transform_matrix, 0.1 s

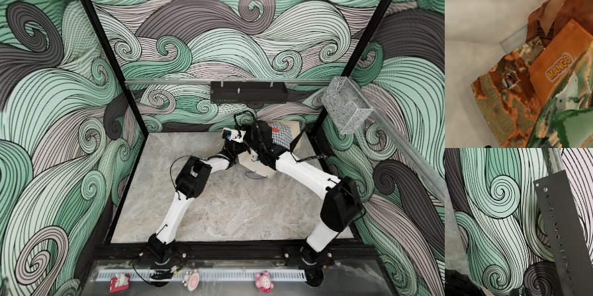R 449 -10 333, 87 45 -22, 36 -25 90, 4. L 510 -149 206, 50 -87 3, 12 3 -99, 34. Camera -153 60 887, 65 0 -76, 0 -100 0
right matrix: -0.354 0.355 0.865 0.449 0.856 -0.250 0.452 -0.010 0.377 0.901 -0.216 0.333; gripper: 0.004
left matrix: -0.860 0.117 0.496 0.510 -0.496 0.029 -0.868 -0.149 -0.116 -0.993 0.033 0.206; gripper: 0.034

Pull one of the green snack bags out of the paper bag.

right matrix: -0.354 0.355 0.866 0.449 0.856 -0.251 0.452 -0.010 0.377 0.901 -0.215 0.334; gripper: 0.000
left matrix: -0.857 0.091 0.508 0.511 -0.507 0.028 -0.861 -0.156 -0.093 -0.995 0.023 0.201; gripper: 0.033
